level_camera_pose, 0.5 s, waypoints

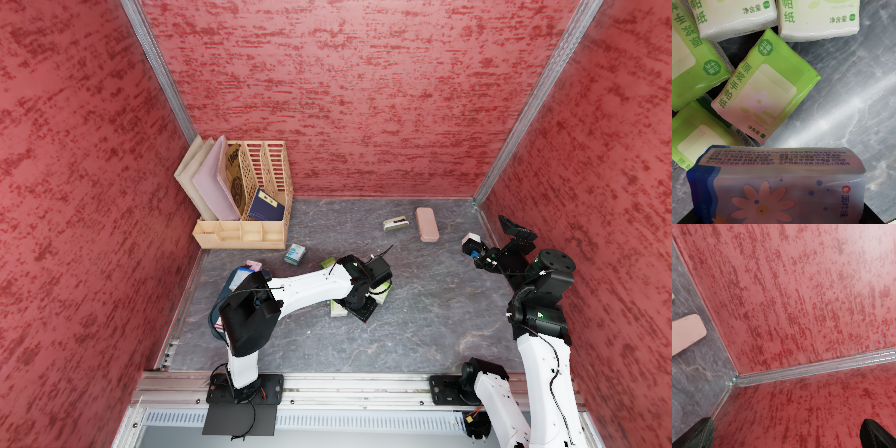R 393 539 418, -6 11 99, 29 -95 12, 82. L 60 795 323, 7 99 11, 80 1 -60, 65. Camera 879, 0 77 63, 100 0 0
R598635355494511599529405512082 L515699331507599511580501440065

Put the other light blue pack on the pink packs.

R598635355494511599529405513082 L500693334507599510583500445061
